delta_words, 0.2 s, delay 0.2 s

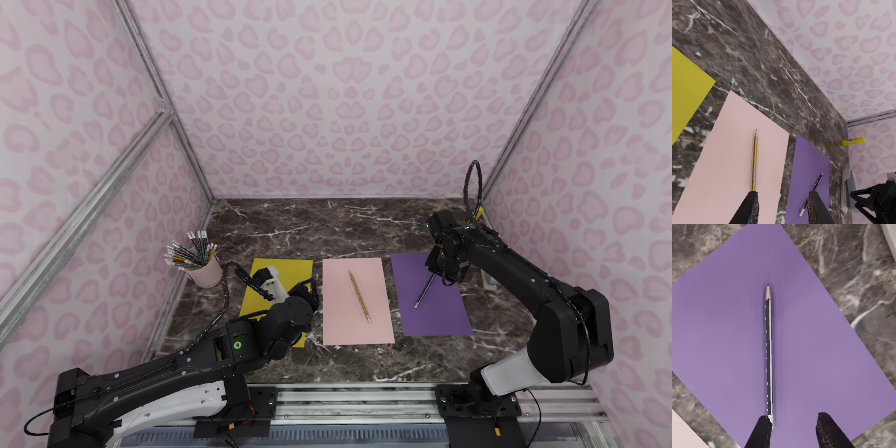R 323 717 423, 19 95 24, 82 -2 -57, 24. L -62 620 325, 26 40 88, 61 -77 17, 29. Camera 847, 1 76 65, 100 -1 0

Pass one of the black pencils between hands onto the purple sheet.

R right 3 up 13 tipaway 1 cw 1 tipleft 1 open 1 L right 0 open 1
